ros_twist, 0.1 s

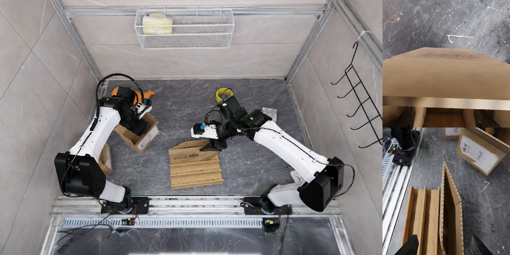R 196 -21 231, -3 71 -70, 99 12 9, 59. L 300 249 163, 21 -13 -97, -54 -84 0, 66. Camera -150 13 922, 51 1 -86, 0 -100 -1

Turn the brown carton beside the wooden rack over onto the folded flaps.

right_twist: {linear: {x: 0.001, y: 0.001, z: 0.004}, angular: {x: 0.00, y: 0.00, z: 0.00}}
right_gripper: {position: 0.050}
left_twist: {linear: {x: -0.003, y: 0.001, z: -0.081}, angular: {x: 0.00, y: 0.00, z: 0.00}}
left_gripper: {position: 0.078}
